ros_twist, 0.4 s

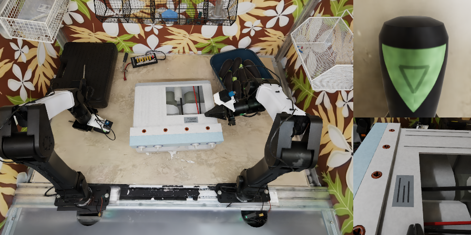R 252 -170 180, -3 93 -37, 100 3 0, 0. L 289 320 13, 0 0 -100, -96 28 0, 29. Camera -113 -36 834, 48 -2 -88, -2 -100 1

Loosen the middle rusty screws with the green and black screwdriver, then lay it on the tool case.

right_twist: {linear: {x: 0.000, y: 0.000, z: 0.000}, angular: {x: 0.00, y: 0.00, z: 0.00}}
right_gripper: {position: 0.000}
left_twist: {linear: {x: 0.012, y: -0.022, z: 0.240}, angular: {x: 0.02, y: -0.09, z: 0.04}}
left_gripper: {position: 0.000}
